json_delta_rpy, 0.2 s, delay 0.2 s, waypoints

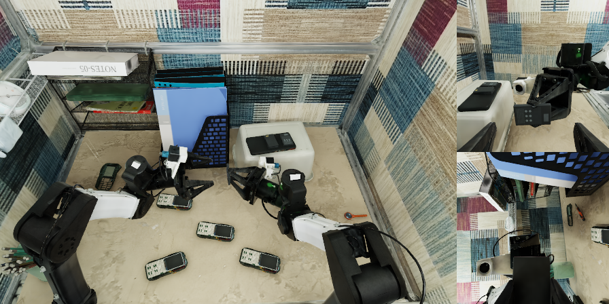R 361 -58 218, 44 90 -3, -10 1 -99, 34. L 350 12 242, 17 -98 11, -99 -17 2, 75. Camera -101 -67 879, 64 3 -77, 6 -100 1

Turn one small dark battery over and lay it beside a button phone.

{"right": {"position": {"x": -1.4, "y": 5.0, "z": 20.5}, "rotation": {"roll": 3.5, "pitch": -3.6, "yaw": -0.1}, "grip": 0.31}, "left": {"position": {"x": -0.2, "y": -0.5, "z": -0.1}, "rotation": {"roll": 0.6, "pitch": 0.5, "yaw": 0.1}, "grip": 0.86}}
